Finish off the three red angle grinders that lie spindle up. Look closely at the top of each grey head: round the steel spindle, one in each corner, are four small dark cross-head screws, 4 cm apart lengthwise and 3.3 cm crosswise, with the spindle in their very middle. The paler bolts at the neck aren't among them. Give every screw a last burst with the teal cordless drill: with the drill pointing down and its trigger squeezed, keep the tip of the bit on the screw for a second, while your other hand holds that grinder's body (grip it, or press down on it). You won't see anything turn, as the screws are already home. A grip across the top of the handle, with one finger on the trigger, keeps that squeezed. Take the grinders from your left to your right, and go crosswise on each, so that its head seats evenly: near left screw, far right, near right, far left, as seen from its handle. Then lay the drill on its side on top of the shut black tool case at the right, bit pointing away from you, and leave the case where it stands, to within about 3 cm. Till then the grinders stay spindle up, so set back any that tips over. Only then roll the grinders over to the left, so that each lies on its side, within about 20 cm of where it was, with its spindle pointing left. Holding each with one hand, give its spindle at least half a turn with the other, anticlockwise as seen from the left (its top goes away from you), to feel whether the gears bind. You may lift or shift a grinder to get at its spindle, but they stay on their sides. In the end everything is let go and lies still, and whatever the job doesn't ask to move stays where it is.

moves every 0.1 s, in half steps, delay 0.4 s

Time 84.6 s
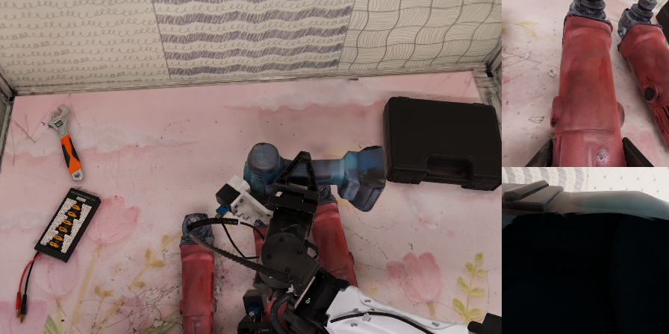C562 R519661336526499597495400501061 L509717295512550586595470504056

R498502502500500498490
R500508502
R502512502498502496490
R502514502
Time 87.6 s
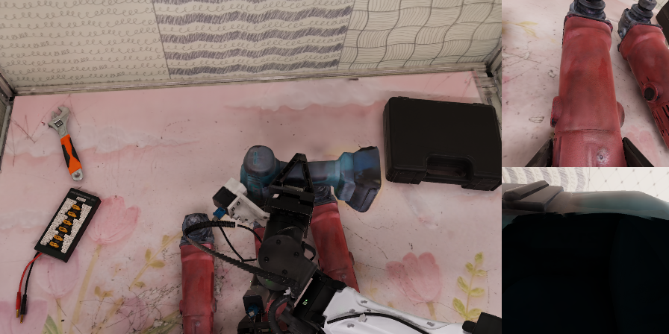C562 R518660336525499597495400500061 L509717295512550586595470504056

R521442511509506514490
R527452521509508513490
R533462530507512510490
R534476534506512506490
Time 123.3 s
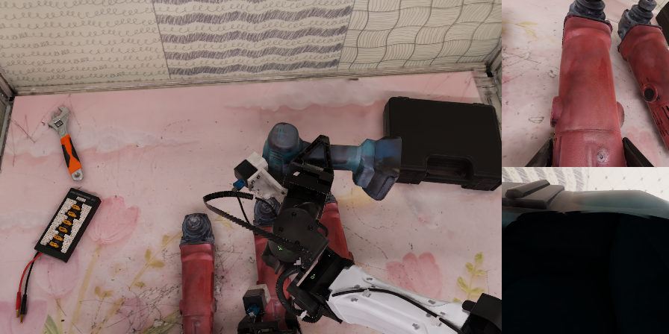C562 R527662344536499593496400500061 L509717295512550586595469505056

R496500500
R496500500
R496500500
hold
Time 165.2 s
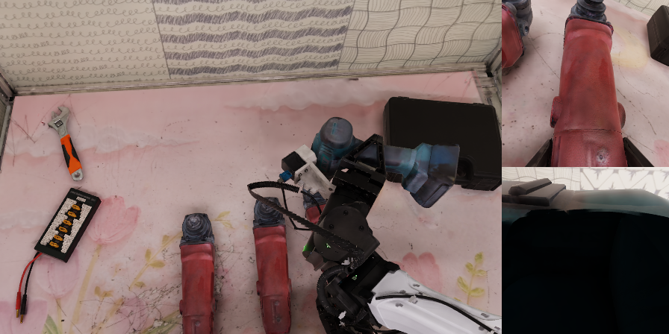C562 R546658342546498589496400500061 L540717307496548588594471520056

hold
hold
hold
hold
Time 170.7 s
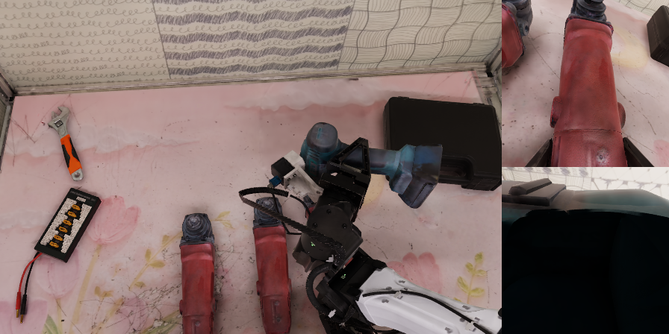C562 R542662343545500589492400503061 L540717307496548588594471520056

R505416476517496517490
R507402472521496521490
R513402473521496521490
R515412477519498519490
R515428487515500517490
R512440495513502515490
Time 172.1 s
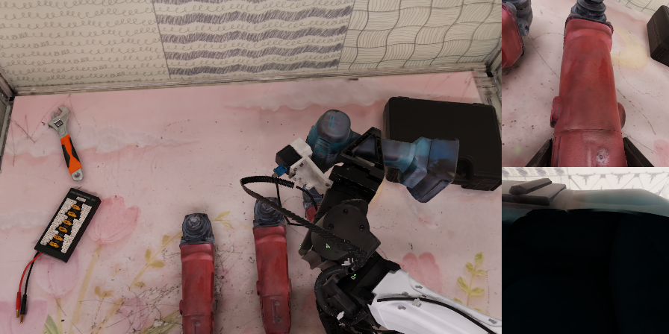C562 R544651342545496589501400495061 L540717307496548588594471520056

R519482525506506504490
R515484519506506504490
R511488517504504502490
R507488514
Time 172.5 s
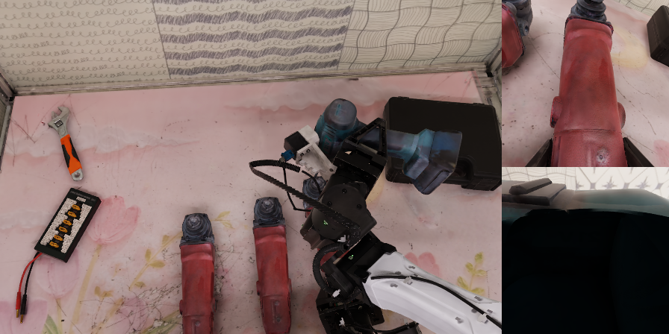C562 R548655348551497586498400497061 L540717307496548588594471520056

R505488512504502502490
R503488510
R501486510
R502486508504500502490
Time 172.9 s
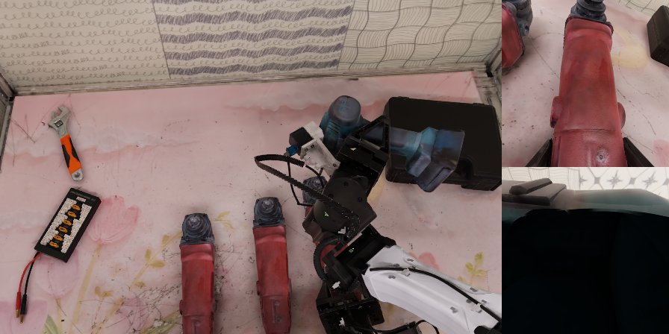C562 R550657350553497585497400499061 L540717307496548588594471520056

R504486506
R504486506
R504488506504500502490
R504488506
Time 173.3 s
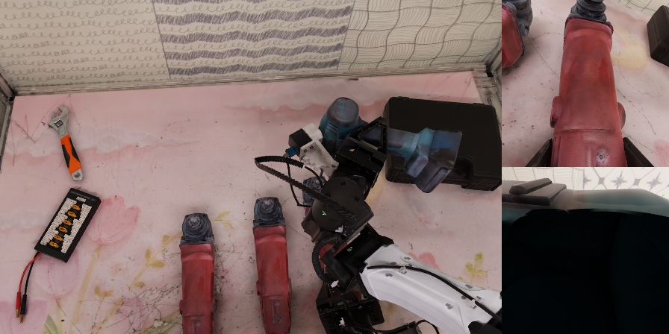C562 R550659351553498584496400500061 L540717307496548588594471520056

R502490506
R504490506
R504490506
R502490506
R504490506
R502490506
R502490506
R502490504
R500490504
R498490502
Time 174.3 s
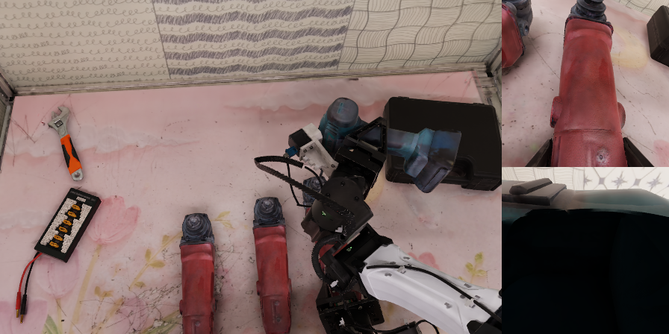C562 R550659351554498584496400500061 L540717307496548588593471520056

R496488502
R496490500
R498494500
hold
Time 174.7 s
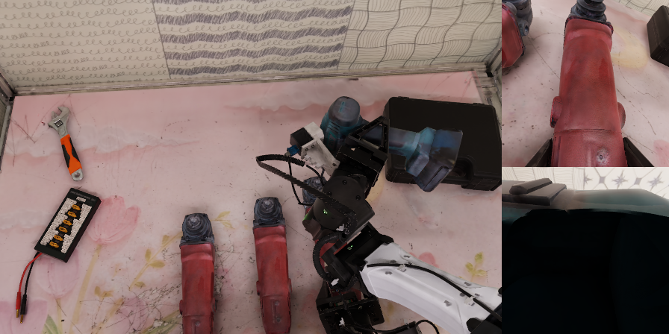C562 R551659351554498584496400500061 L540717307496548588593471520056

hold
hold
R502500498
R504500498
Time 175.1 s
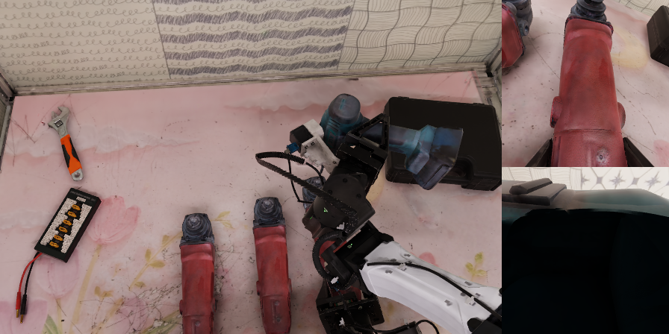C562 R550658352554497584497400499061 L540717307496548588593471520056

R506500498500502500490
R508500498
R510502499
R510502499
R510504499498502500490
R508506498
R508508498
R506510500496502498490
R506514500
R506516502
R504518502496502498490
R504520502494502496490
R504522504494502496490
R504522504494502496490
R504522504494502496490
R504522502494502496490
R504524502494502496490
R506526500492502496490
R506528500492502496490
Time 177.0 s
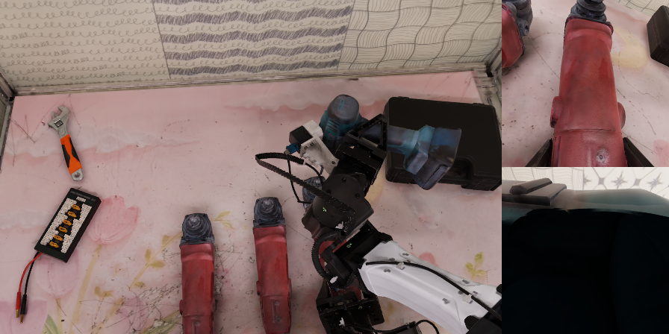C562 R550660352554497584496400500061 L540717307496548588593471520056

R506530500492502494490
R506530500492502494490
R508532498492502494490
R508526498494502496490
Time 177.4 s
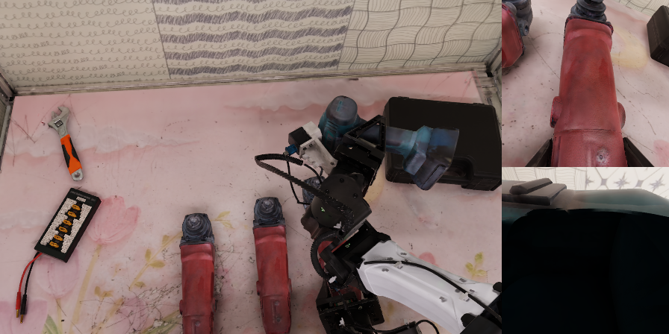C562 R550661352554498584495400500061 L540717307496548588593471520056

R508522498494502496490
R508520498494502496490
R508518498494502496490
R508514498496502498490
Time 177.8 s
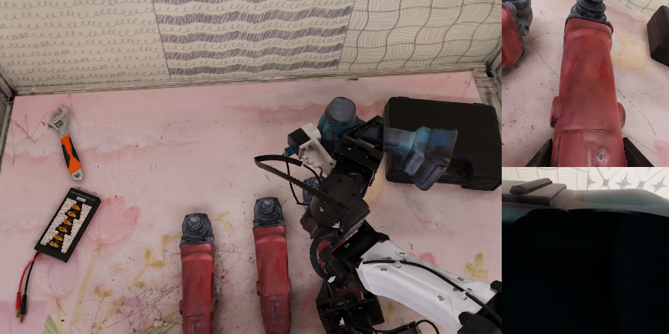C562 R550662353554498584495400501060 L540717307496548588593471520056

R508512498
R508508498
R508504498498502500490
R508504498
R508504498
R508504498
R508504498
R508504498
R506502498
R504502498
R504500496
R504500496
R504500496
R504500496
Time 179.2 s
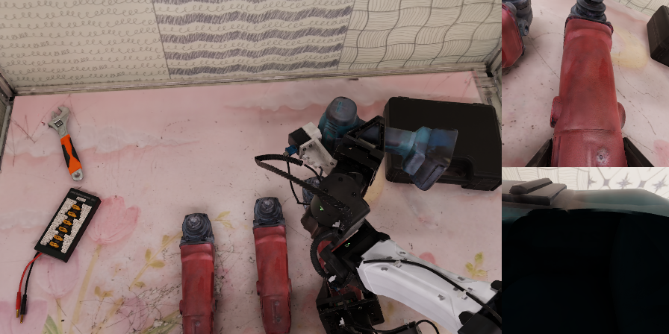C562 R550662353554498584495400501060 L540717307496548588593471520056

R504500496
R504500498
R504500498
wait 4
R504494502502504500490
R506488508
R508484508504504502490
R508482506504504502490
R504476502506504502490
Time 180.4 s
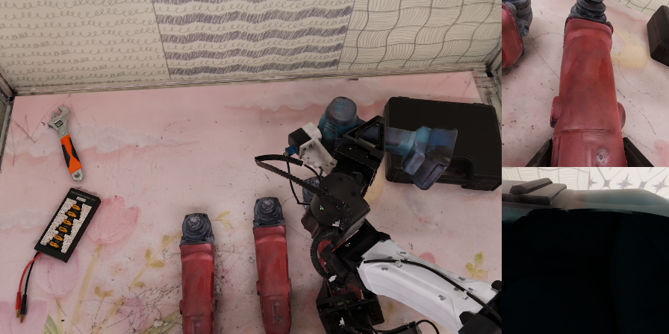C562 R550662353553499585495400501060 L540717307497548588594471520056

R504470498508502504490
R510456497510504507490
R514442493514504509490
R518436493515504511490
R512436493517504515490
R504446494517500515490
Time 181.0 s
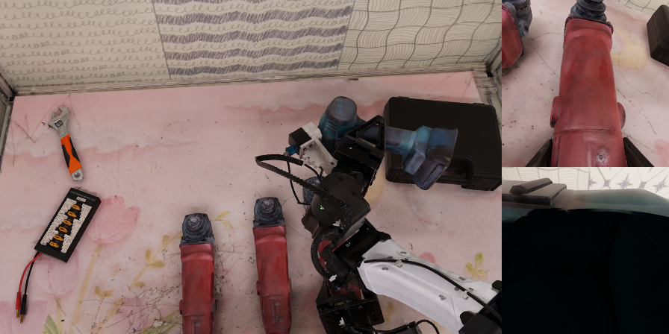C562 R550662353553498585495400501060 L540717307497548587594471520056

R496456498515498513490
R484466499513494511490
R476470499513494511490
R468474498511492511490
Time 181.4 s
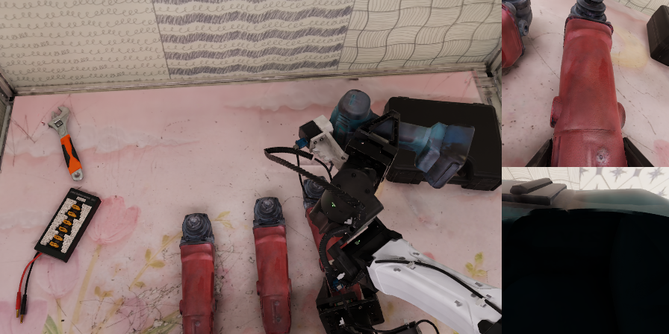C562 R554656352557497582496400500060 L540717307497548588594471520056

R464476498511490511490
R460480502512490509490
R458486502510490509490
R464490504510490509490
R470496508508492508490
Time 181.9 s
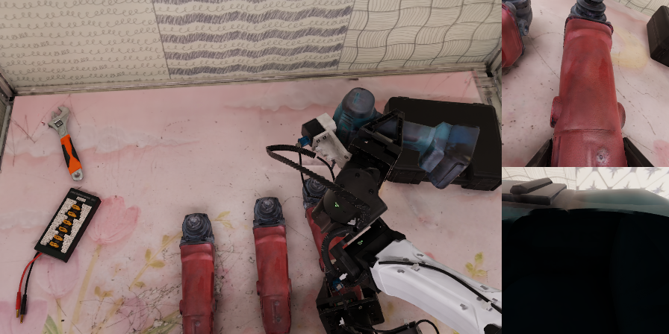C562 R555655351557497582496400499060 L540717307497548588593470520056

R478502509508494506490
R480508509506496506490
R482508509506496506490
R486512509506496506490
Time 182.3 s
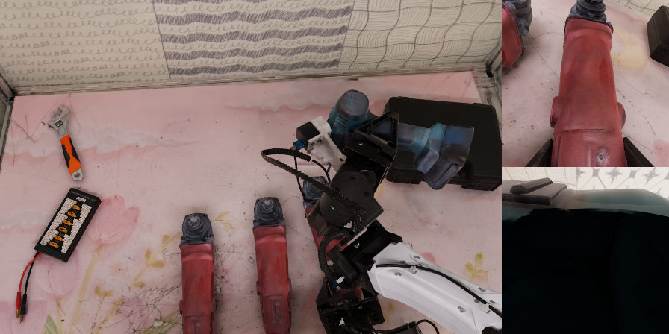C562 R553655350556497583496400499060 L540717307497548588593470520056

R487516509504496504490
R488518507504496504490
R486520507504496504490
R486520507504496504490
R486518509504496504490
R486518509504496504490
R486518509504496504490
R484518509504496504490
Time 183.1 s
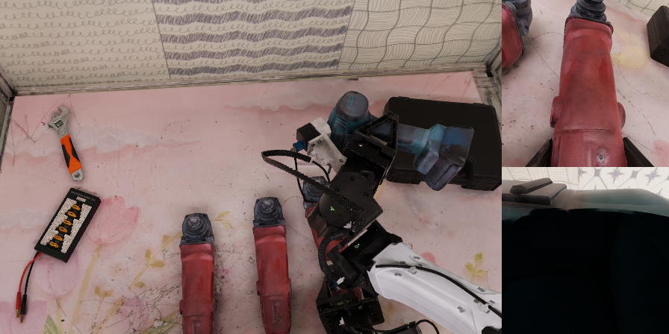C562 R553655350556497583495400500060 L540717307497548588593470520056

R484518509504496504490
R486518509504496504490
R486516509504496504490
R486514507504496504490
R490504505504496504490
R492496502504496504490
R496492500504498504490
R498492500
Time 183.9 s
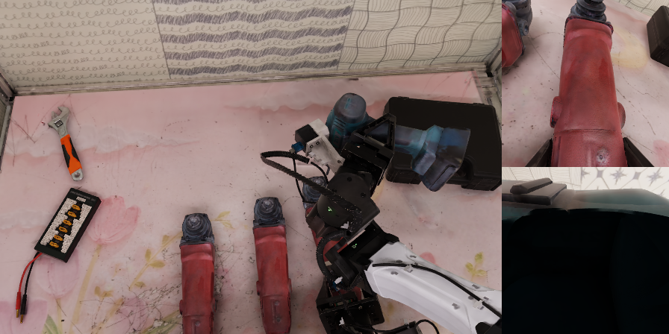C562 R552658351556498583495400501060 L540717307497548588593470520056

R500492500
R500492500
R500494500
R500492500
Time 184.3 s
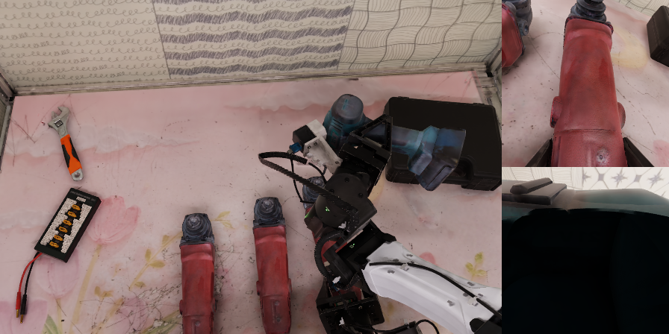C562 R552659352555498584496400499060 L540717307497548588593470520056

R500494500
R500494500
R500494500
R500494500
R500494500
R500494500
R500496500
R498498500
R498504500498500498490
R498508502
R496512502
R496514504
R496516504496500496490
R494520504
R494522506496500496490
R494524506494500496490
R494526506494500496490
R494528506494500494490
R494532506492500494490
R494536506492500494490
R494534504492500494490
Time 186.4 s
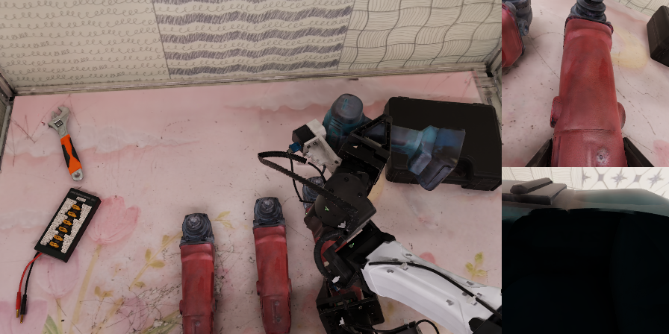C562 R551659352555498584497400499060 L540717307497548588593470520056

R496534504492500494490
R496534502492500494490
R496534502492500494490
R496532502492500494490
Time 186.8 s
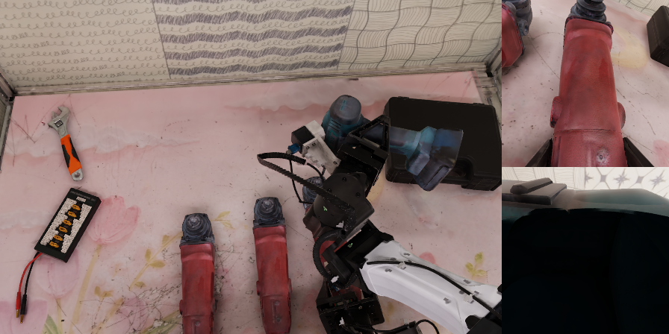C562 R551660352555498584496400500060 L540717307497548588593470520056

R496530502492500494490
R498526502494500494490
R498524502494500496490
R498518502496500496490
R498510500
R498506500
